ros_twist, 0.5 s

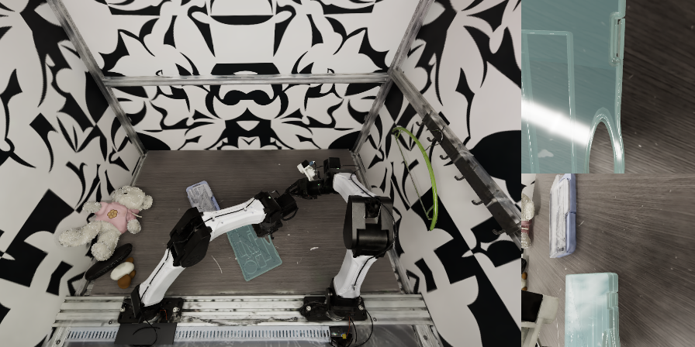R 389 -184 138, 19 82 -54, 27 -57 -77, 33. L 268 -81 46, 17 4 -98, 44 -89 4, 17. Camera -117 -59 889, 62 0 -78, -1 -100 0

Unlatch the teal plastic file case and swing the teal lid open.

right_twist: {linear: {x: 0.001, y: 0.001, z: 0.000}, angular: {x: 0.00, y: 0.00, z: 0.00}}
right_gripper: {position: 0.032}
left_twist: {linear: {x: -0.003, y: -0.004, z: -0.020}, angular: {x: 0.00, y: 0.00, z: -0.01}}
left_gripper: {position: 0.018}
